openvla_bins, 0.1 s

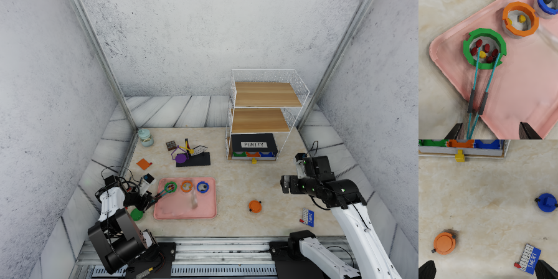R 344 175 713, 0 14 99, 100 -1 0, 93. L -272 277 839, 49 23 84, 76 36 -54, 50. Camera 890, 0 -66 -75

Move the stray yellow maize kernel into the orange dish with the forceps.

128 128 128 128 128 128 255 127 133 135 145 140 128 136
